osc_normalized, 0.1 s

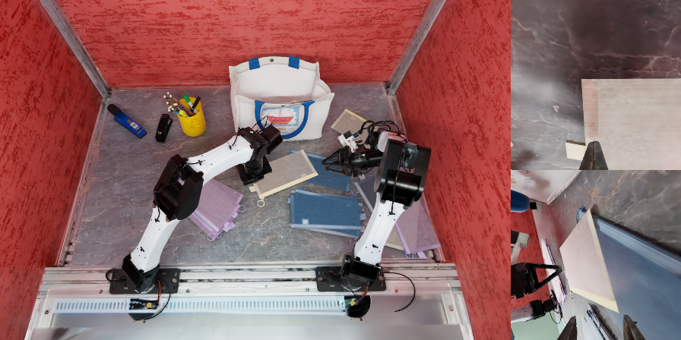R 364 -272 48, 13 85 -52, -7 -51 -86, 36. L 322 -23 27, 2 -1 -100, 37 -93 2, 0. Camera -142 -30 982, 47 0 -88, -1 -100 -1

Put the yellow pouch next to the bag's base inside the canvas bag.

[-0.001, 0.016, -0.011, -0.002, 0.006, 0.001, 0.22, 0.000, 0.002, -0.001, 0.000, 0.000, 0.000, 1.00]
